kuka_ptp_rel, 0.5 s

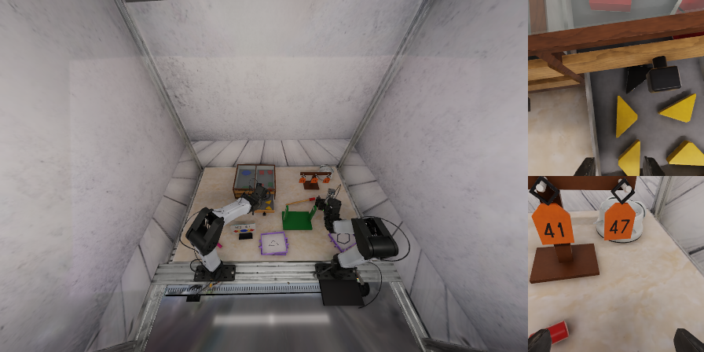R joints 2 89 21 45 17 2, 382 -342 95, 89 -26 -37, -25 -96 8, 88. L joints -37 100 65 -26 -14 -23, 360 91 92, 53 -9 -84, -17 -99 0, 33. Camera -117 59 902, 65 -1 -76, -1 -100 0

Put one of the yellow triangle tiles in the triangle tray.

L: PTP_REL {A1 -0.27, A2 -0.06, A3 0.01, A4 0.08, A5 -0.10, A6 -0.06}
L: GRIP(32.9)
